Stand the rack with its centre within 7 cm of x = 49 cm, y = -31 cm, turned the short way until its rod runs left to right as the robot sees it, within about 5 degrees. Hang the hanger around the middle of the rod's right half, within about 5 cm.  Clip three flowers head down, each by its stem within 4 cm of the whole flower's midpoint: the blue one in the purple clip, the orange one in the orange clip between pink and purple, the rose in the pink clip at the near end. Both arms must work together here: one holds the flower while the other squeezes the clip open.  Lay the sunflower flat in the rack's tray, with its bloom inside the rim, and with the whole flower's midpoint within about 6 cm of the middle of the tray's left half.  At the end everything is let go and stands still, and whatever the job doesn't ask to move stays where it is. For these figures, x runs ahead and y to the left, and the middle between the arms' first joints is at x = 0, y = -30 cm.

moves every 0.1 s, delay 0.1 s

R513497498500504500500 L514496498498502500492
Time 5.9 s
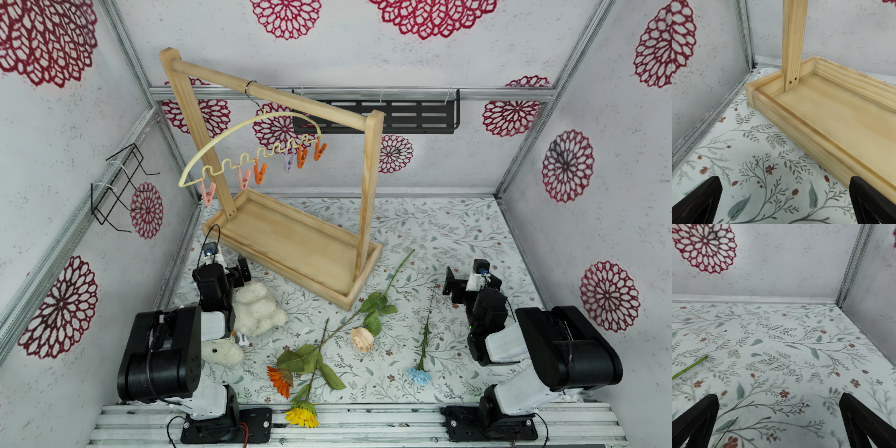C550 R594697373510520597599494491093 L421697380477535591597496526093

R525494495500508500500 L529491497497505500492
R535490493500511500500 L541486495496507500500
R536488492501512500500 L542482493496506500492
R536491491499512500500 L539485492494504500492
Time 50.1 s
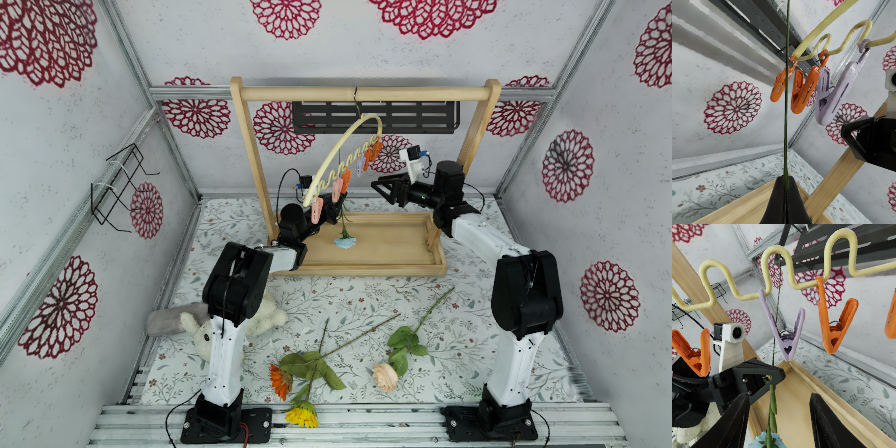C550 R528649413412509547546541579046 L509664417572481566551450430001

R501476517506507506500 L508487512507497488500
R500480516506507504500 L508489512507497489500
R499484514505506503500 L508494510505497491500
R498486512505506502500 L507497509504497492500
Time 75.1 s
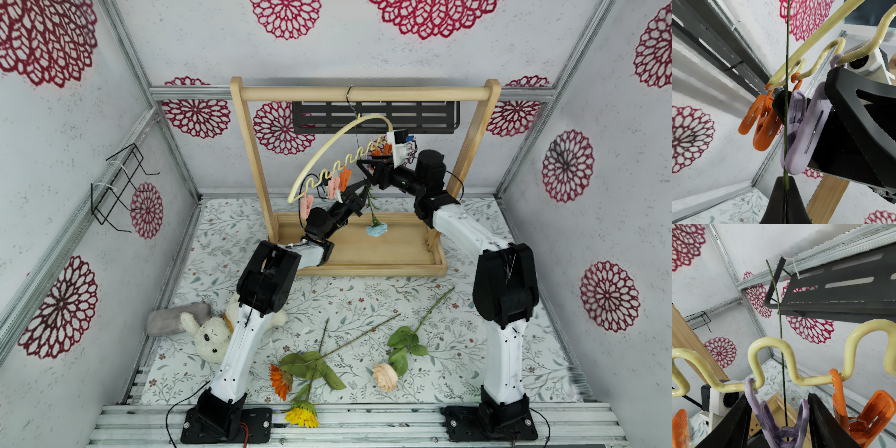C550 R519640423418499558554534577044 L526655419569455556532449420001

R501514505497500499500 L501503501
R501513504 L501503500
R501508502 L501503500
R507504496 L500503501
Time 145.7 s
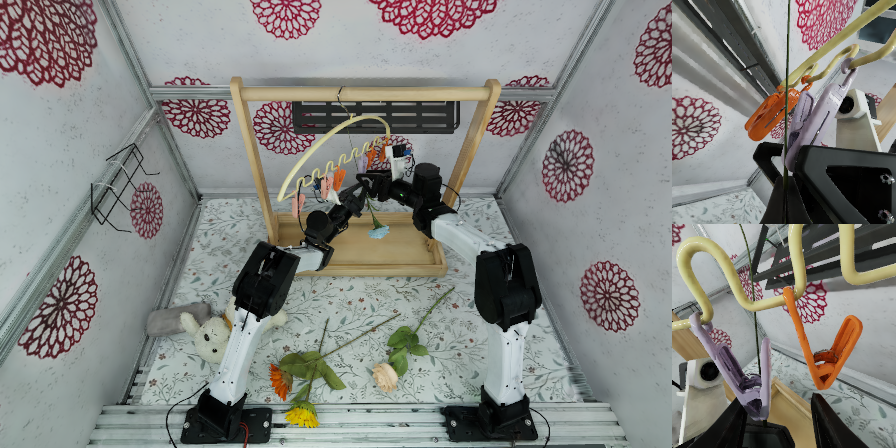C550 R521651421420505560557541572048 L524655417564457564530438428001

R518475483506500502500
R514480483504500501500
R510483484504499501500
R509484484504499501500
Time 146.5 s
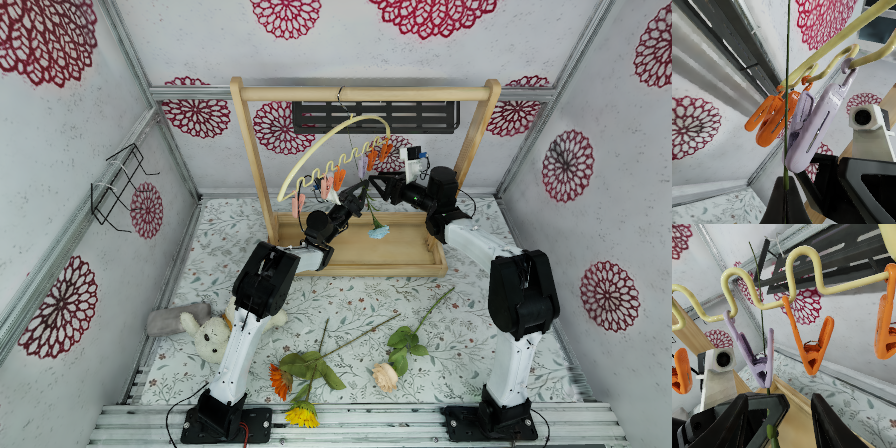C550 R528648417421503561557540572048 L524655417564457564530438428001

R505483489503499501500
R503484490503500501500
R503485490
R503485490
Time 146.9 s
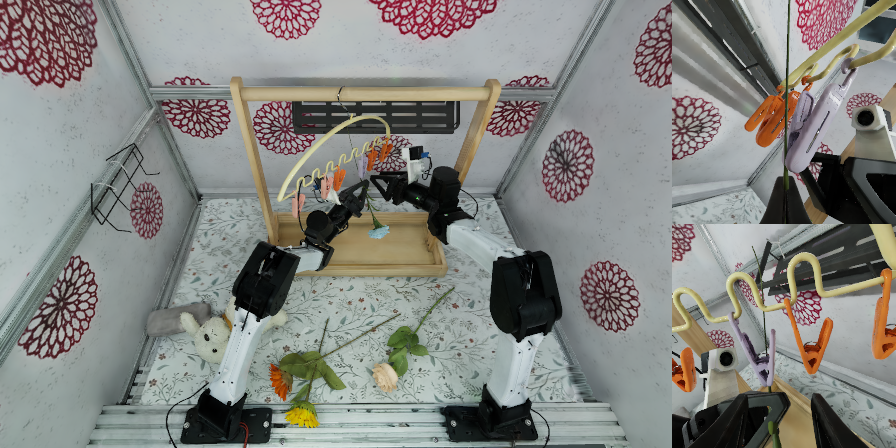C550 R529648416421503561557540572048 L524655417564457564530438428001

R503485490503500500500
R502485492503500500500
R502490496
hold
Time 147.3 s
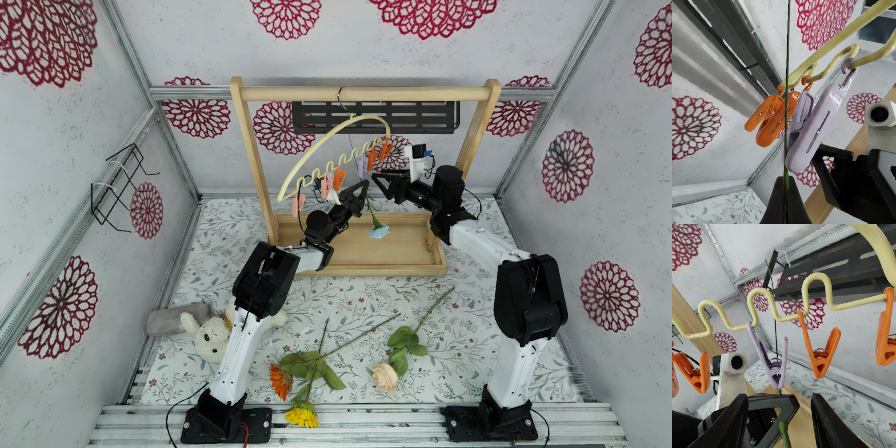C550 R529643414421500561556538573048 L524655417564457564530438428001

R501506501
R500507502
R500506501
R500504501
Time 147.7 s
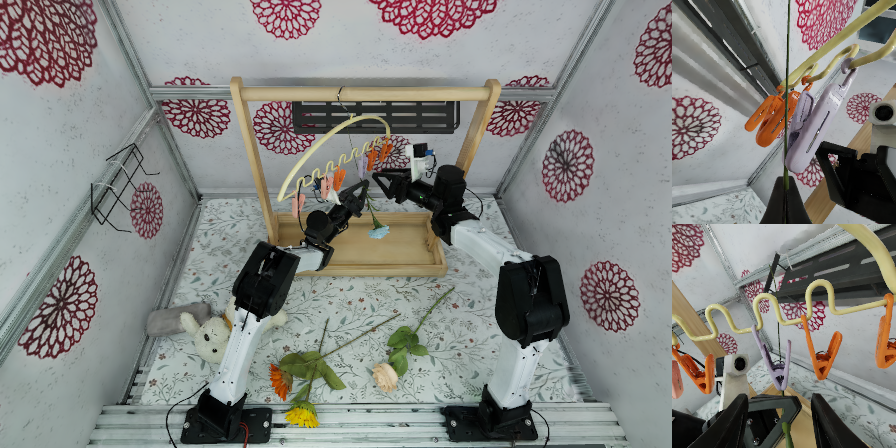C550 R529643413421500561556538573048 L524655417564457564530438428001

R500504501
R500504501
R500504501
R500504501
R500504501
R500503501
R500503501
R500503501
R500502501
R500502501
R500502501
R499502501
R494498504500499500500
R489494507
R485491509501498500500
R484486510502498500500
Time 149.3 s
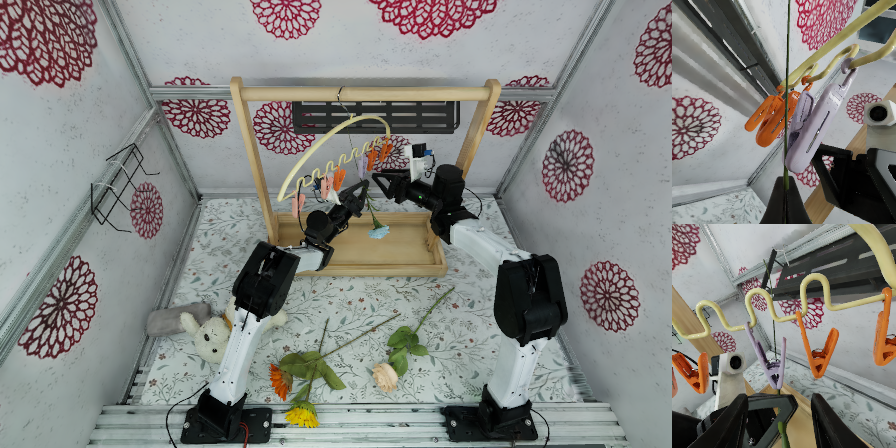C550 R529644415421502561557538573048 L524655417564457564530438428001

R482486507502498500500
R481489506
R482493507
R483495510
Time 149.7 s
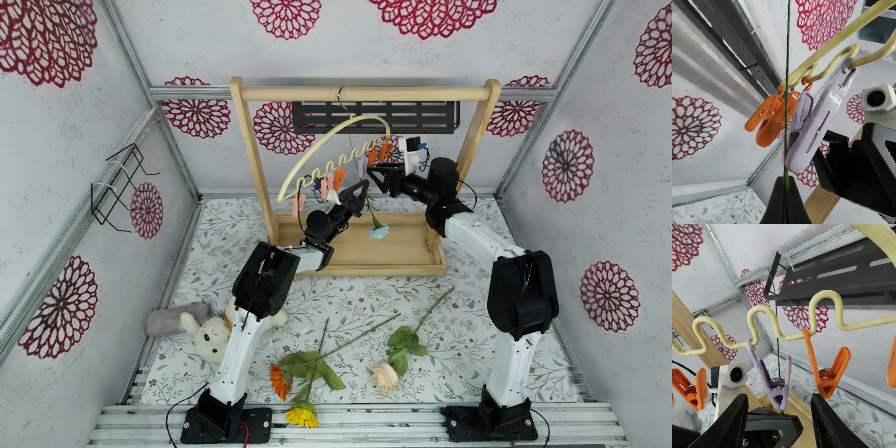C550 R525641417420501559555538574048 L524655417564457564530438428001

R483495511
R484494510
R486493508
R489493505
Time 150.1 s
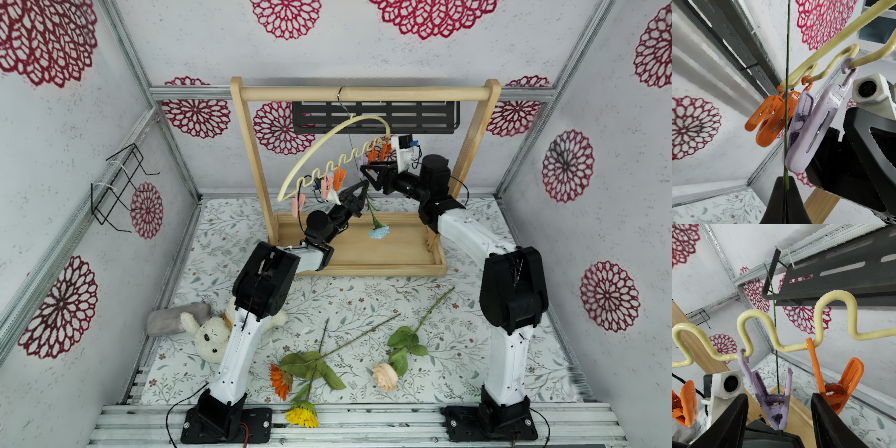C550 R521642420419502559555538574048 L524655417564457564530438428001

R490493505
R489493505
R488492507
R487492507
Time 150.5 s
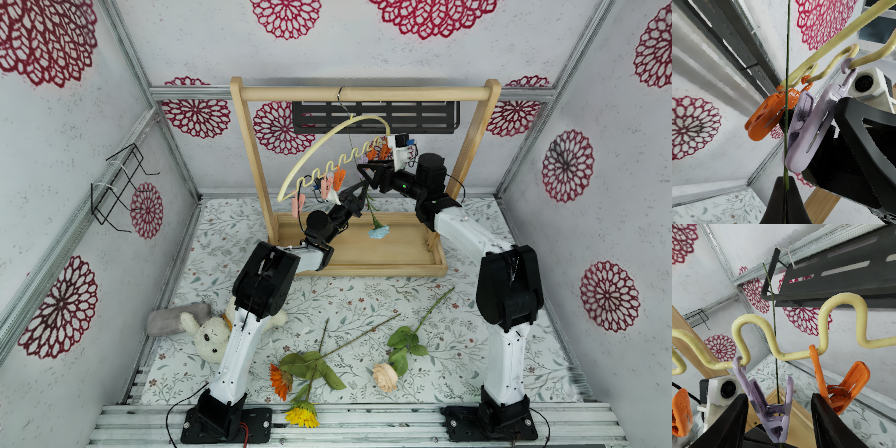C550 R519642422419502559555538574048 L524655417564457564530438428001

R490493505
R493493503
R495493501
R495492501
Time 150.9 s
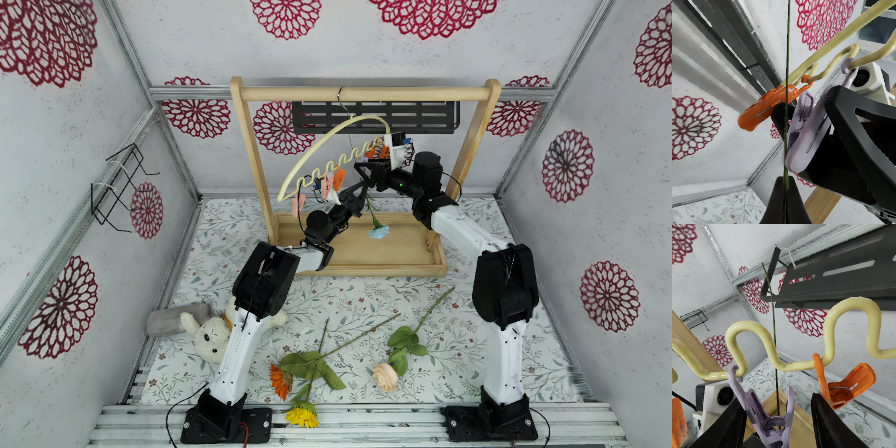C550 R518642423419502559555538574048 L524655417564457564530438428001

R495492501
R495492501
R495493501
R497496501
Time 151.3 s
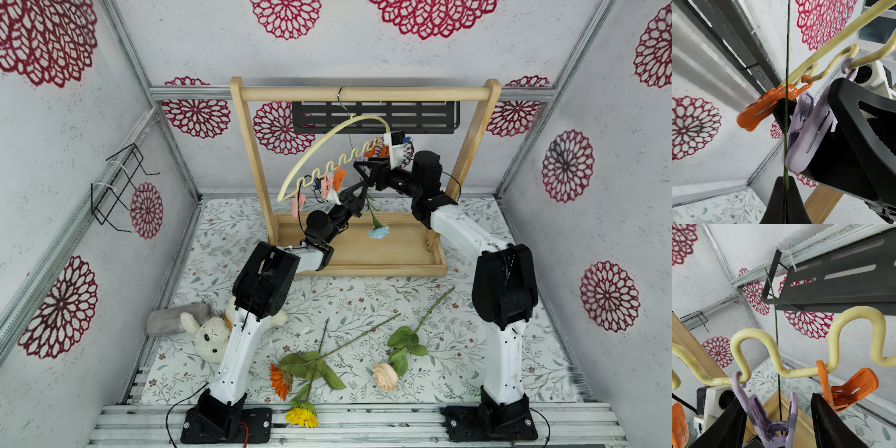C550 R517641423420502559556537574048 L524655417564457564530438428001

hold
hold
hold
hold
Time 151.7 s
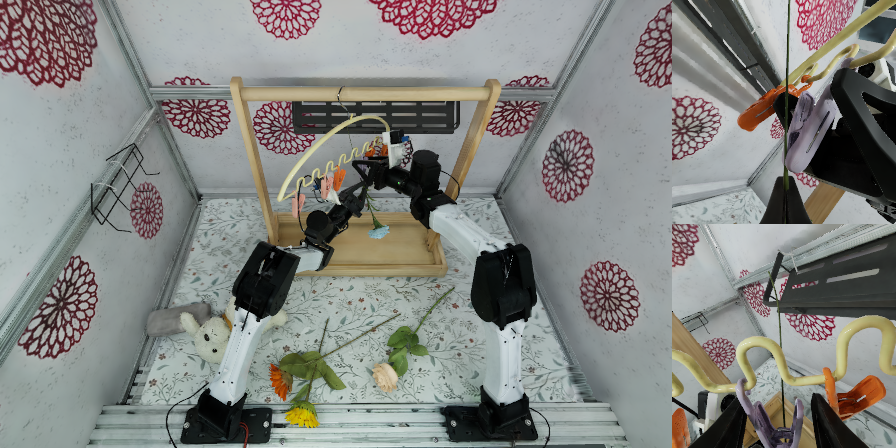C550 R516641423420501560556537574048 L524655417564457564530438428001

hold
hold
R500500500501500500489
R500501500501500500489
R499501499507500496487
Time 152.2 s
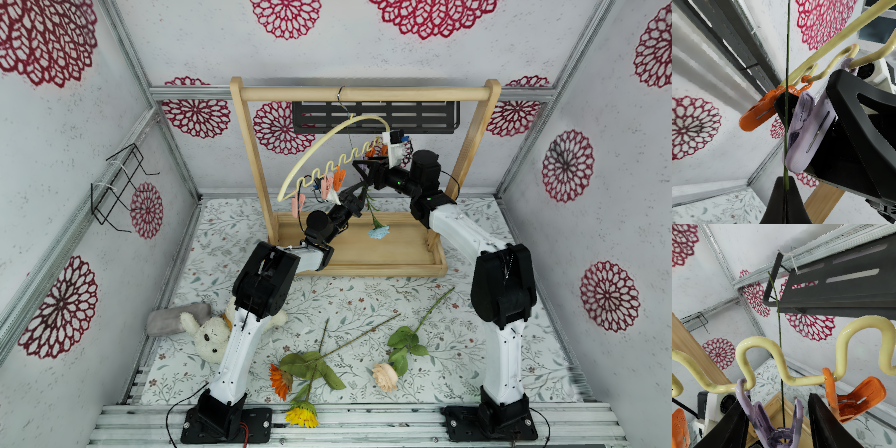C550 R516641423420501560556537574041 L524655417564457564530438428001

R500501499512500491492
R500502499518500487488
R501503499521500484491
R501503498523501483489
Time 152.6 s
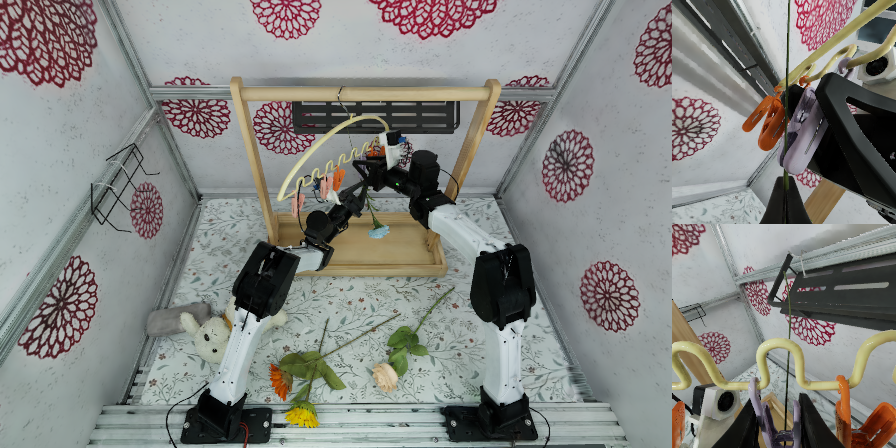C550 R515640423419500559557523579027 L524655417564457563530438427001

R500502497523501483493 L500502500
R500502497519501486495
R501502497515500489500 L500502500
R502502498509500493500 L500502500
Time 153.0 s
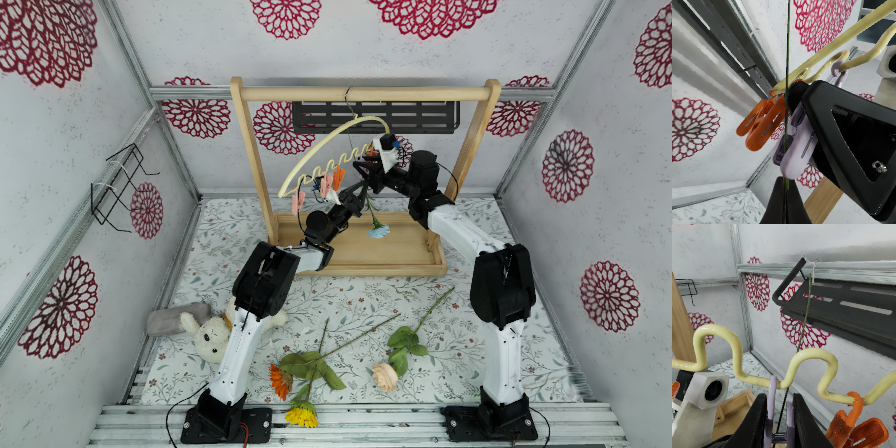C550 R515640422419501559559499581020 L524655417564456563530438427001

R502502498506501495500 L500502500
R503502498503501497500
R503502498502501498500
R503502498
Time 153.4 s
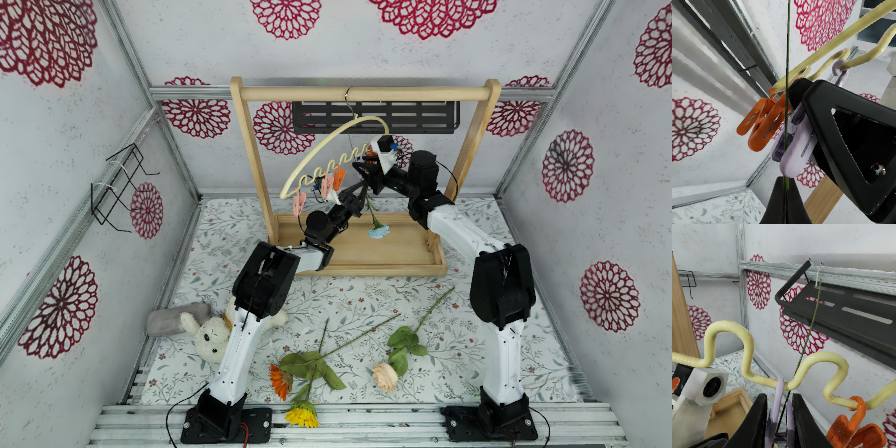C550 R515640422419501559558492581019 L524655417564457564530438427001

R503502498
R502502498
R502503498
R501503498
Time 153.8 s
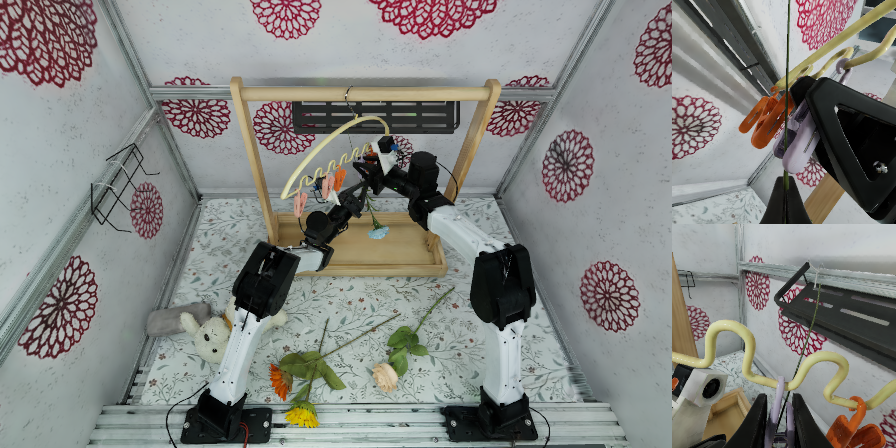C550 R515640422419500559559491580019 L524656417564457564530438428001

R500502498
R499503499
R499503499
R500502499
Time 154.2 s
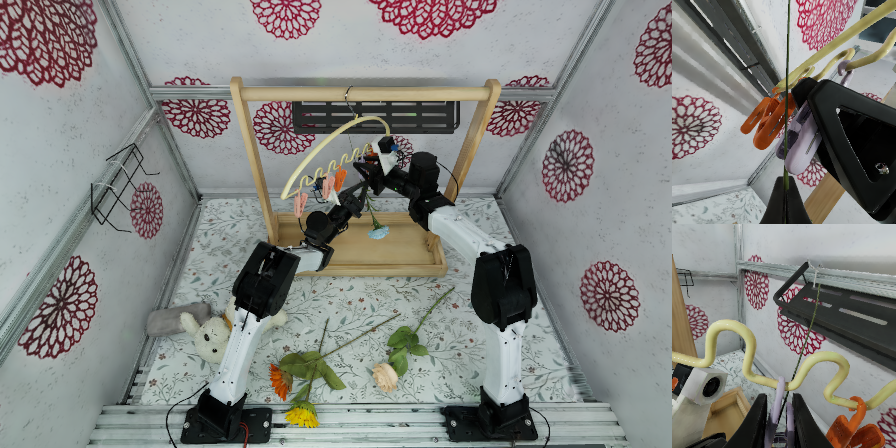C550 R515640422420500560559490580019 L524656417564457564530438428001

R499502499
R499502499
R499502500
R500502500
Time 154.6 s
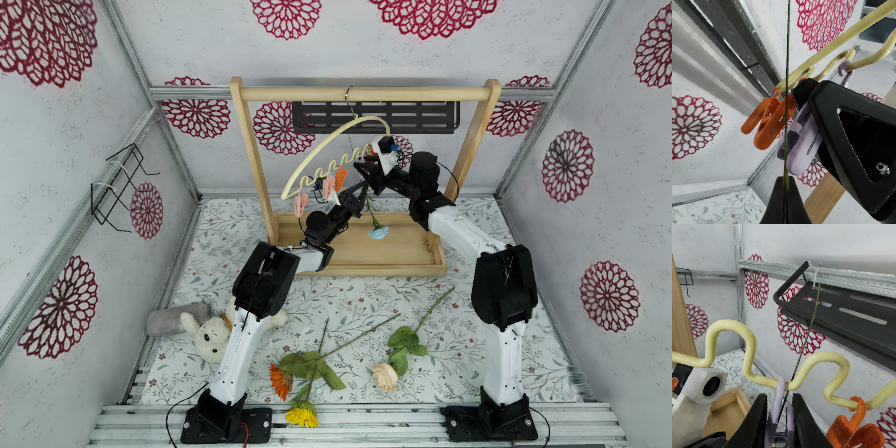C550 R515640422420500560559490580019 L524656417564457564531438428001

hold
R499502500
R499502500
R499502500
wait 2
R500502500
hold
L502500499
L503501498
L504501497
L504502497
L505503496
L507502495
L506501496
L504500497
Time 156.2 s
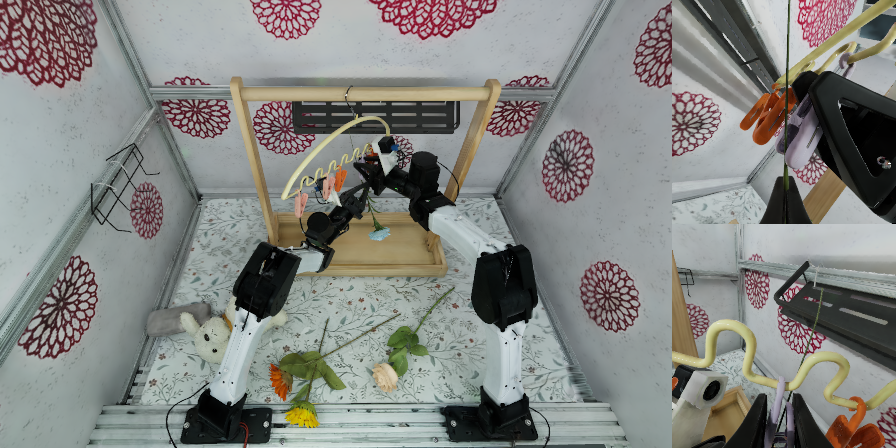C550 R515640422420501559559490580020 L525657416565458564530438428001

L502500499
hold
hold
hold
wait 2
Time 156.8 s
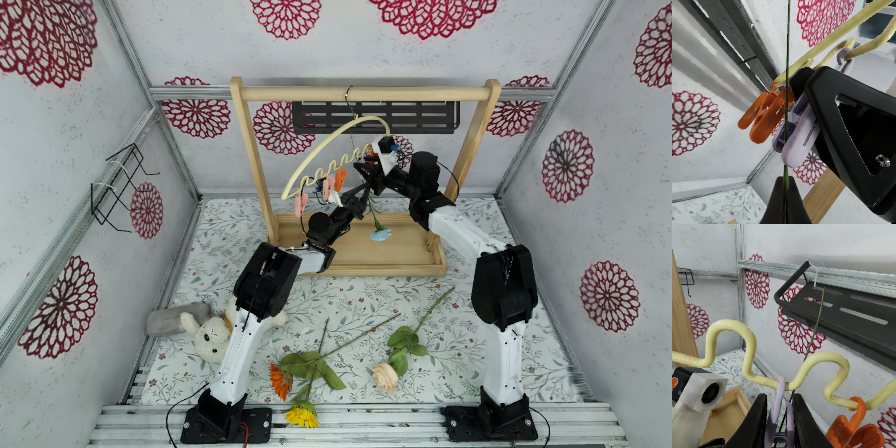C550 R515640422420501559559490580020 L525656416564458564531438428001

hold
hold
hold
hold
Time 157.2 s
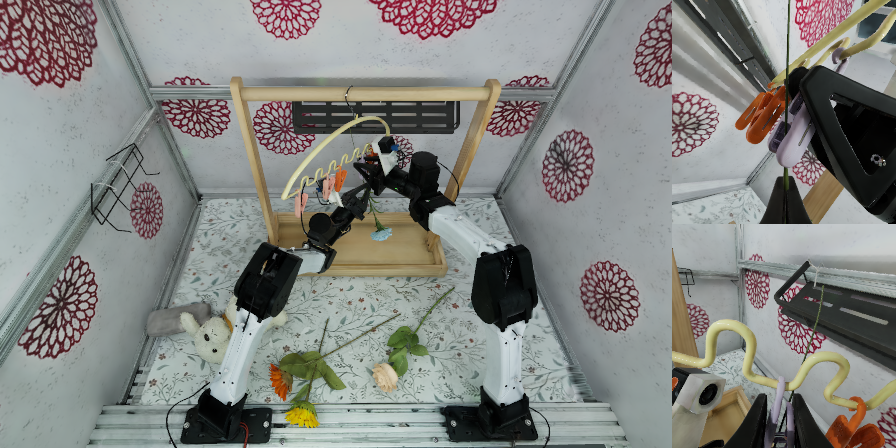C550 R515640422420501559559490580020 L526656416564457564531438428001

hold
L501503499
L502504498
R500500501 L502504498
R500499500 L502505498
R500499501496500503500 L501505499
R501499502492500506500 L501505499
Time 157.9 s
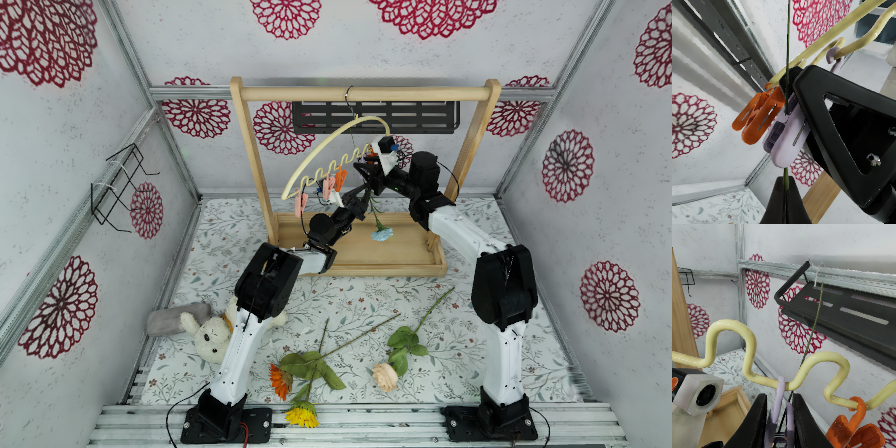C550 R515641422419501559559491580020 L526656415564456563530439427001

R501499503489500508505 L500505500
R501500503487501510505 L501505500
R500499503490501508500 L501505500
R500497503494501507500 L501505500
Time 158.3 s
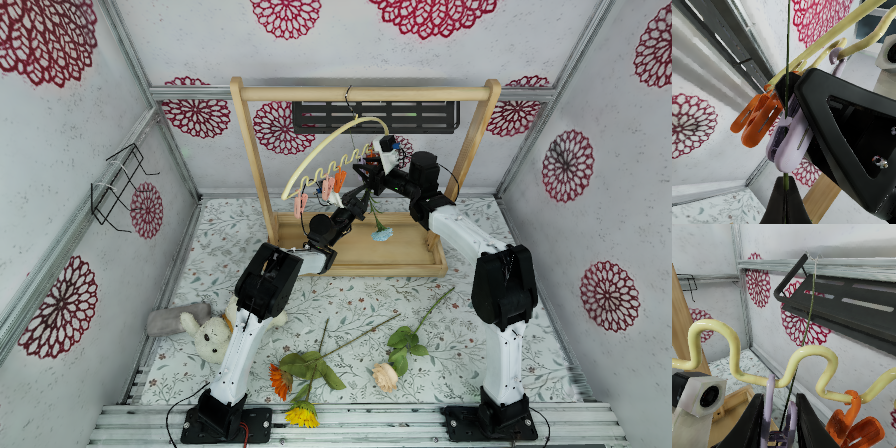C550 R515641422419502559559501581025 L526656415564456564531439427001

R501497503497500505500 L502504500
R500496503498500504500 L502504500
R500496502499500503500 L502503501
R499496502 L501503501
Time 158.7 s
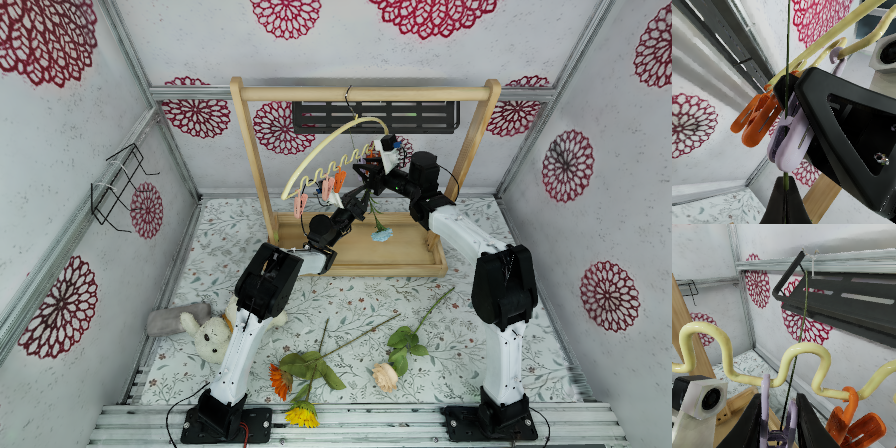C550 R515642422419503559559506581025 L526656415564456564531439427001

R500496502 L501503501
R500496502 L501503501
R499496502 L501503501
R499496502 L501503501
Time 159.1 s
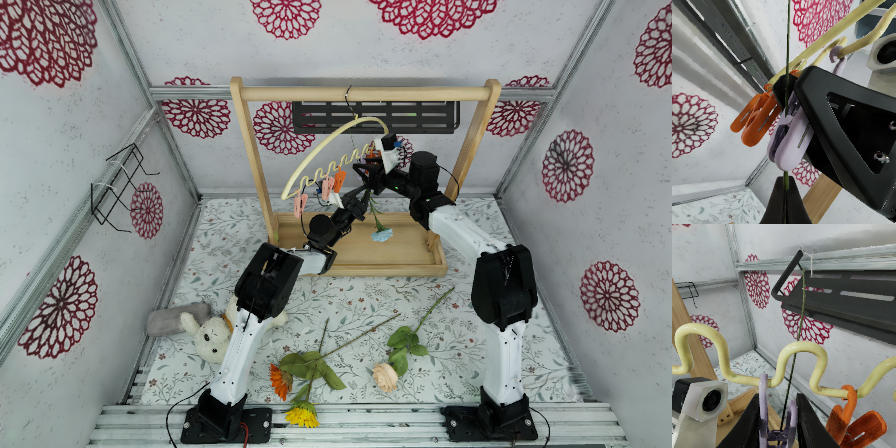C550 R515642422419503559559508580025 L526656415564456564531439427001

R500496501 L501503501
R500496500 L501502501
R500496500
R500496500
R500496500
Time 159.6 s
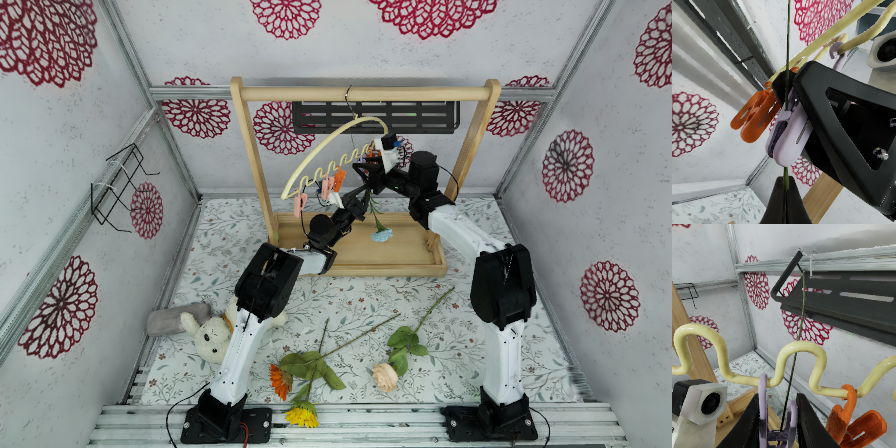C550 R515642422419502559559508580025 L526656415564457564531438428001

R500496499
R500496499
R501497499
R501497499
R500497499
R500497499
R500497499
R500497499
R500497499
R501497500
R501498501498500503500
R502499502494500506500
R502500502490500509505
R502501503488500510505
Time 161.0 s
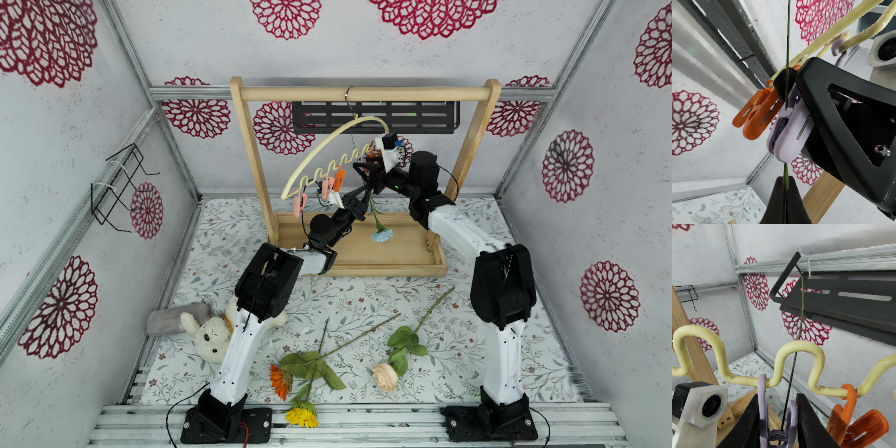C550 R515641423419502559559511580026 L526657415564457564531438428001

R502501503486500511507
R501501502486500511500 L499498499
R500501501489499508508 L499498499
R499501500493499506506 L499498499
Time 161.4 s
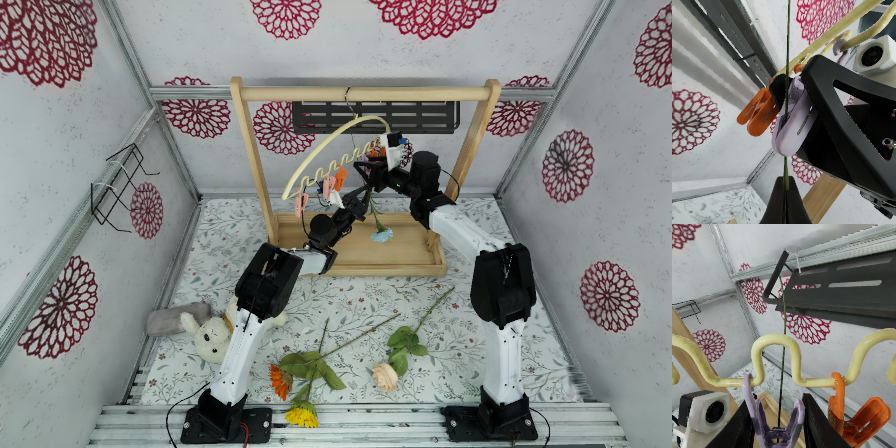C550 R517642424420501560558526577035 L526657415564458564531438428001

R499501500496499503500
R499501501497500502500
R499502501
R499502501
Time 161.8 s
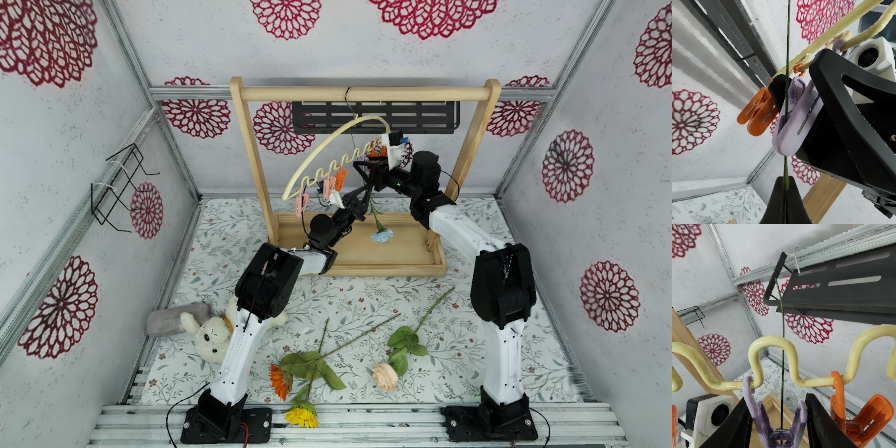C550 R517641423420501559557530577039 L526657415564458564531438428001

R500502501499500501508
R500502501499500500508
R506501496
R512501491
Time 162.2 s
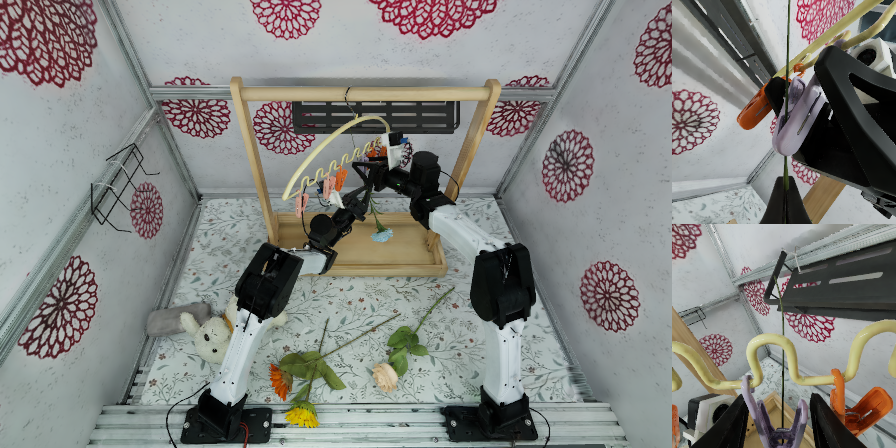C550 R516642423419501559556532576047 L526657415564458564531438428001

R519501485
R525494481
R524477479505500501500
R521466479508500502500
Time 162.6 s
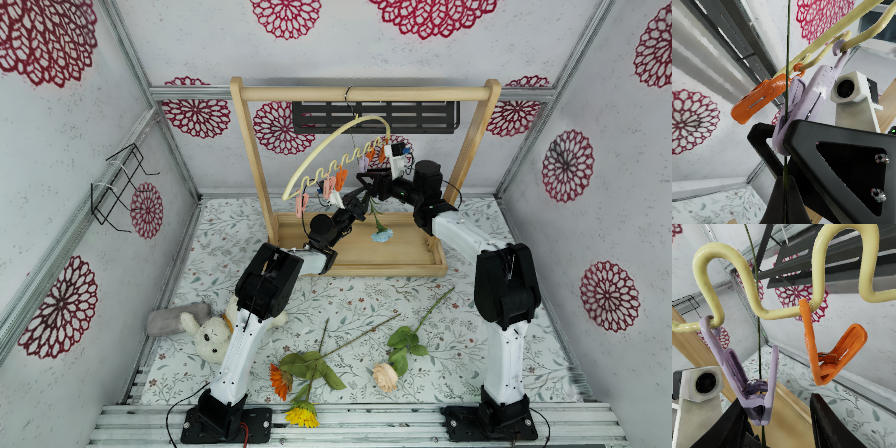C550 R521650421419506559557536574047 L526657415564458564531438428001

R517468481508500502500
R514475483506499502500
R511480485505499501500
R510482485504499501500
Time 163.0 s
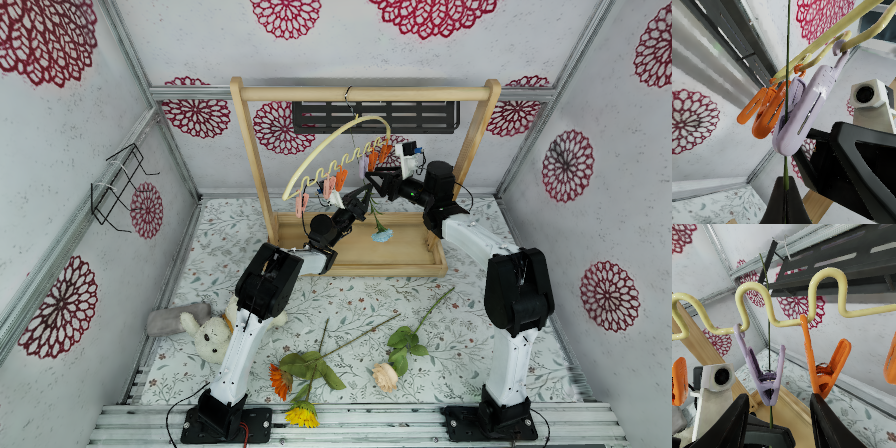C550 R525646418420503560557534575047 L526657415564458564531438428001

R510481485504500501500
R511479484505500501500
R510478486505500501500
R507479488505500501500
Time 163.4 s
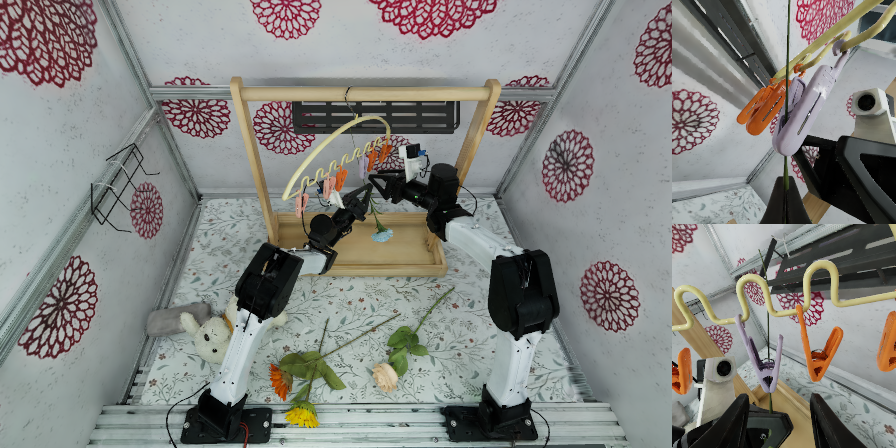C550 R528647417420504559557535575047 L526657415564458564531438428001

R505480490505499501500
R503482490504499500500
R504483490504500500500
R504483491504500500500
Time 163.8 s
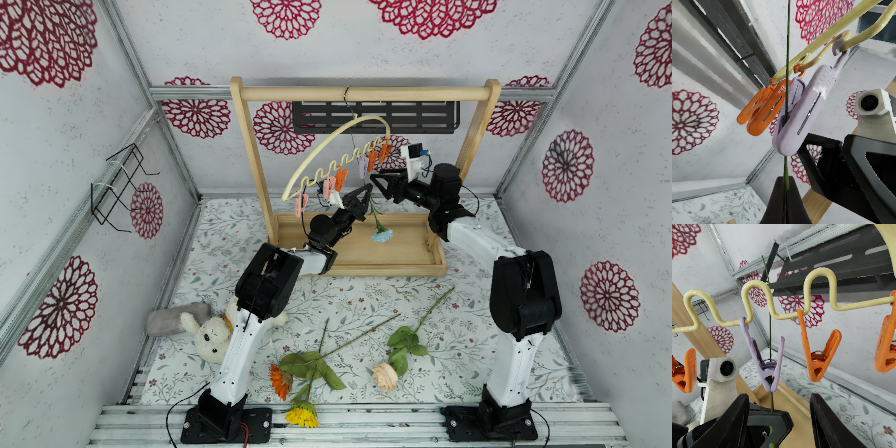C550 R528646416419503559556534575047 L526657415564457564531438428001

R504485492503500500500
R502489495
R501498498
R500504500
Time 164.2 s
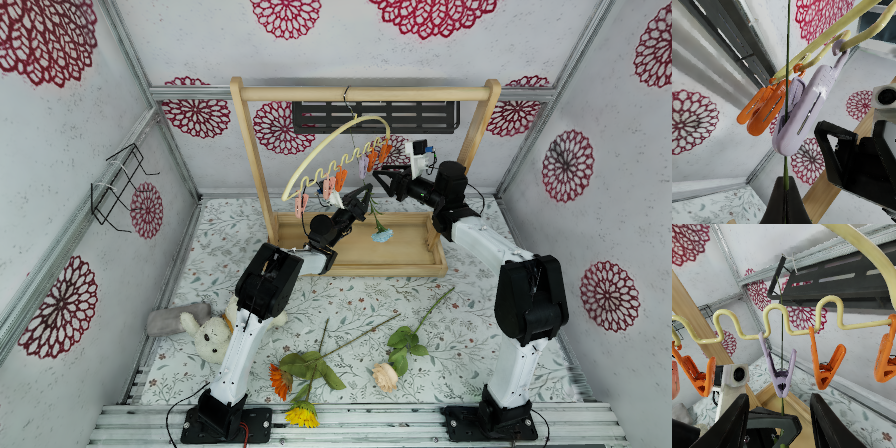C550 R529641414419500559556532576047 L526657415564457564531438428001

R500506501
R499505501
R500503501
R500503501
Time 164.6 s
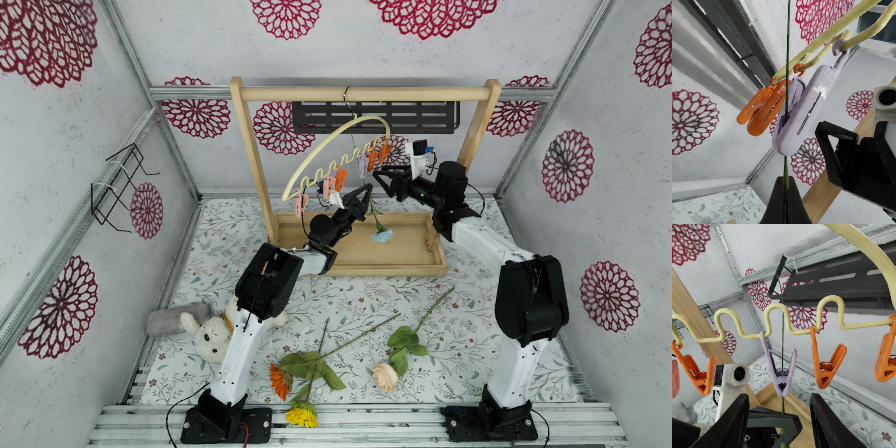C550 R529641414419500559556531577047 L526657415564457564531438428001

R499503501
R500503501
R500502501
R500502501
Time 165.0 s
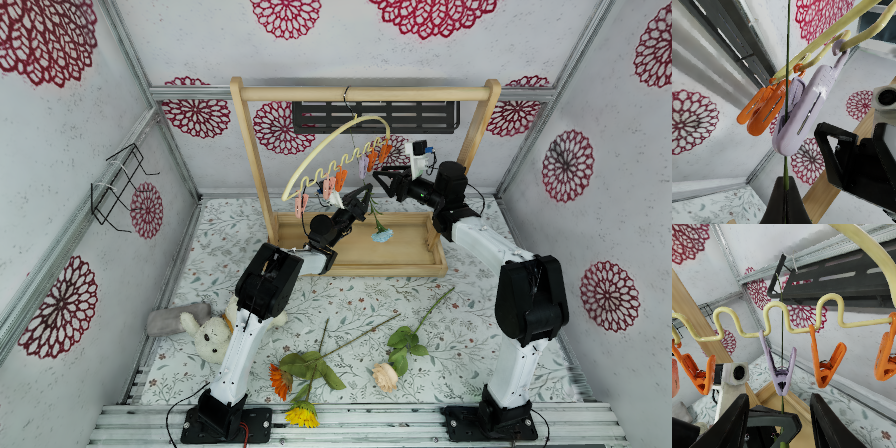C550 R529641414419501559556532576047 L526657415564457564531438428001

R499502501
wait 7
L500500500500501500537
L500500500500500500537
L500501500500500500523
L501502501
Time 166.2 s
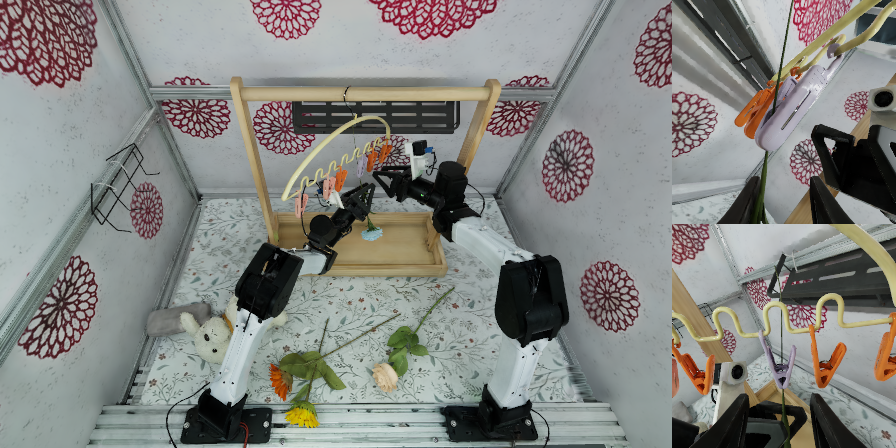C550 R529641414419501559556532576047 L526656415564456563530439427037

L501503501
L501503501
R491498489499500501496 L495507497498500502500
R483493477498499502500 L489510492497500503500
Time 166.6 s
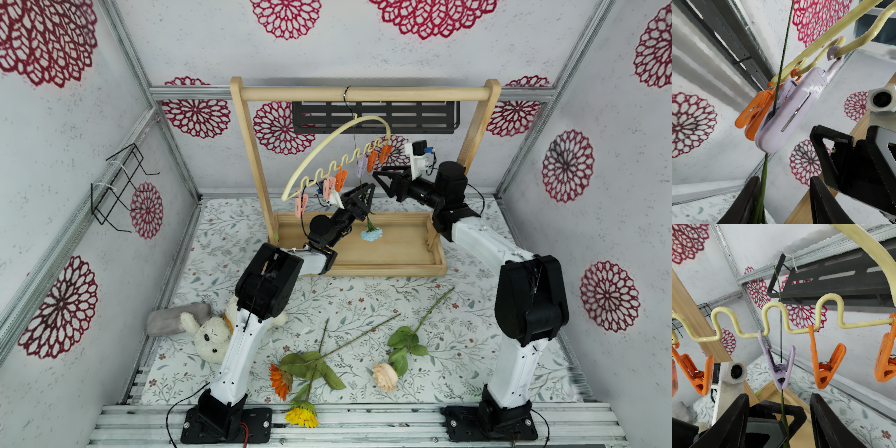C550 R529641414419501559556532576046 L526656415564456564530439427037

R476490467497499503500 L485511487497501504500
R480480469499499503500 L487497488
R482469467501500504500 L480485486502501501500
R484468466500501505500 L474483482502501502500
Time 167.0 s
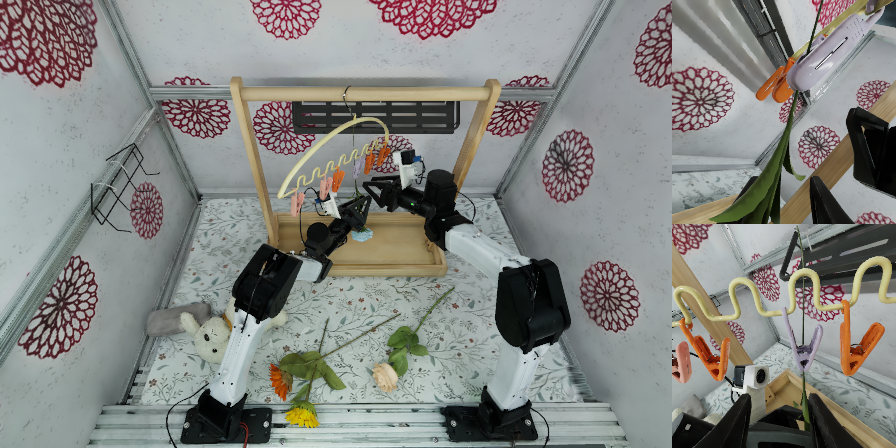C550 R522644407417504556554536576044 L523666412566465566533434432037

R481474462498501505500 L469489478501502504500
R483480469498501504500 L477488483502502503500
R492484481499501503500 L479497483500504508500
R503488493499503502500 L480507479497506514500
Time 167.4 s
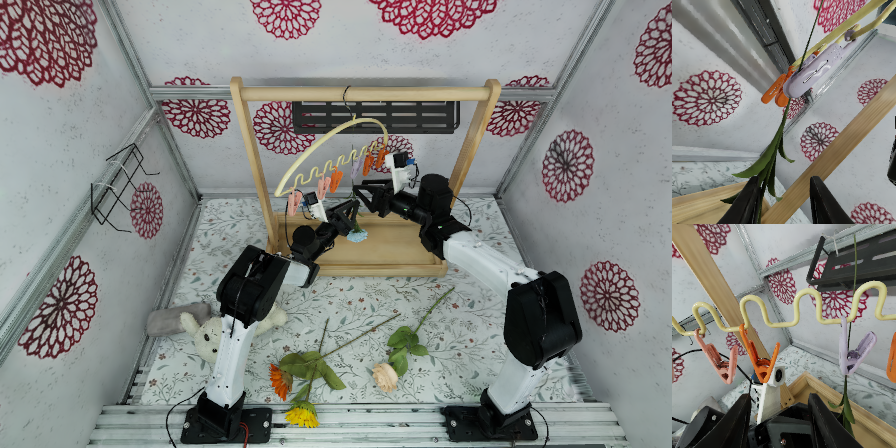C550 R514639397416502554551538577044 L515666407567469567536434434037

R506491496499503502500 L479517475494507520500
R505490496500503501500 L480519475494508523500
R505490495 L485523473494509524495
R505489495 L489529471492510526495
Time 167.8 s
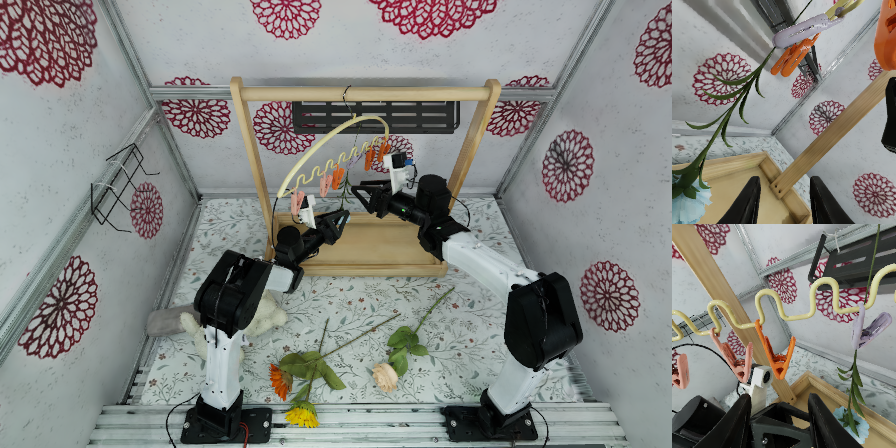C550 R514639397417502555552539576044 L507670400575486565544437436036

R505489495 L491533469492510526495
R503490496 L492534468491510527500
R501496498 L493535466492510527500
L493535464492510527500
